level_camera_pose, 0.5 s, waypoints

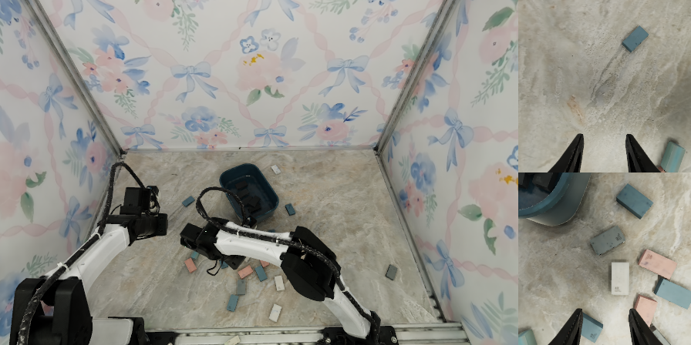R -67 838 361, 24 90 36, 76 6 -64, 44. L -326 805 437, -1 87 50, 100 1 1, 37. Camera 907, 0 78 63, 100 0 0
R483710340524590536576506436044 L419701359499587550600501501037

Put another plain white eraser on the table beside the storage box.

R487715339530589535576500435044 L419701359499587550600500501037
